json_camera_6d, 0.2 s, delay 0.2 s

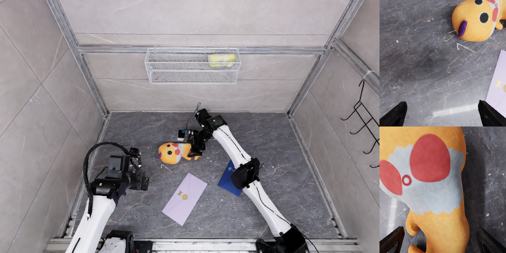R -1 111 1017, -58 55 60, -3 -75 66, 89. L -218 204 809, 9 10 99, 99 13 -11, 89. Camera 905, 1 -64 -77
{"right": {"position": [-0.001, 0.111, 1.017], "rotation": [-0.817, -0.359, -0.451, -0.033, -0.751, 0.659], "gripper": 0.089}, "left": {"position": [-0.218, 0.204, 0.809], "rotation": [0.143, -0.986, 0.088, 0.985, 0.133, -0.107], "gripper": 0.089}}

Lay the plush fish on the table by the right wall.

{"right": {"position": [0.001, 0.124, 1.033], "rotation": [-0.834, -0.346, -0.430, -0.023, -0.757, 0.653], "gripper": 0.090}, "left": {"position": [-0.218, 0.204, 0.809], "rotation": [0.143, -0.986, 0.087, 0.985, 0.133, -0.107], "gripper": 0.090}}
